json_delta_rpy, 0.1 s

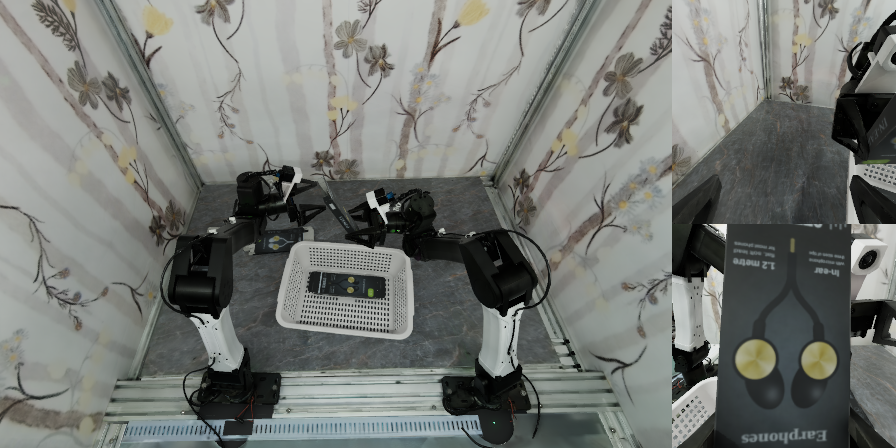R 349 34 228, -13 99 5, 99 13 -7, 70. L 444 124 238, 31 -95 -6, -95 -32 2, 94. Camera -155 44 883, 61 3 -79, 2 -100 -2

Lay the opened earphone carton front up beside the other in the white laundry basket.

{"right": {"position": {"x": -10.2, "y": 0.0, "z": -1.3}, "rotation": {"roll": -1.6, "pitch": 0.0, "yaw": -0.8}, "grip": 0.63}, "left": {"position": {"x": 4.7, "y": 10.8, "z": -7.0}, "rotation": {"roll": 2.6, "pitch": 0.9, "yaw": 1.7}, "grip": 1.00}}
